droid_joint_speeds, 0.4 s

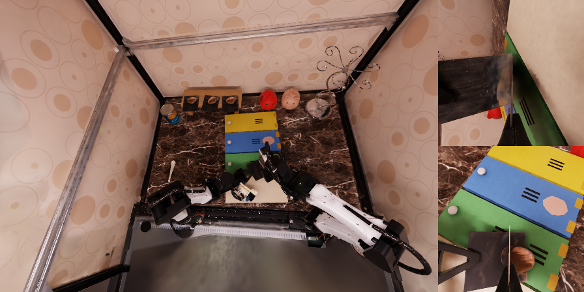R joints 53 66 47 -31 13 14, 238 -94 157, 57 32 -75, 49 -87 0, 2. L joints -58 93 22 50 1 91, 213 -31 87, 49 -79 -36, -18 31 -93, 2. Camera 0 0 962, 37 15 -92, 5 -99 -14

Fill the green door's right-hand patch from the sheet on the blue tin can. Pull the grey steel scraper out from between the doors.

[-0.34, -0.08, -0.08, 0.11, -0.23, -0.25, 1.00, 0.00, 0.00, 0.00, 0.00, 0.00, 0.00, 1.00]
